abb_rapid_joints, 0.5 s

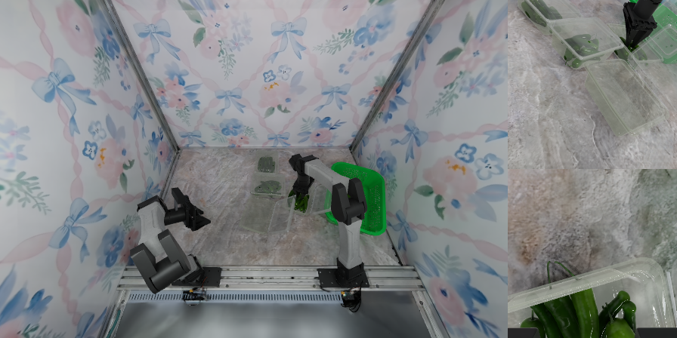R joints 21 123 99 -67 13 56, 362 -171 35, 7 -21 -97, -58 -80 13, 20. L joints 35 76 49 -75 65 78, 204 281 128, 45 -79 -41, -70 -60 39, 74. Camera -126 59 886, 62 1 -78, 1 -100 -1
T_ROB_R: MoveAbsJ [20.7,123.0,99.5,-66.8,13.1,56.1], vmax, fine, tool0;
T_ROB_R: g_MoveTo 20.0;
T_ROB_L: MoveAbsJ [35.1,75.6,49.1,-75.4,65.1,77.7], vmax, fine, tool0;
T_ROB_L: g_MoveTo 73.9;

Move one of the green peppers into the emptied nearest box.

T_ROB_R: MoveAbsJ [20.4,123.2,98.8,-65.3,13.0,55.8], vmax, fine, tool0;
T_ROB_R: g_MoveTo 22.6;
T_ROB_L: g_MoveTo 74.0;
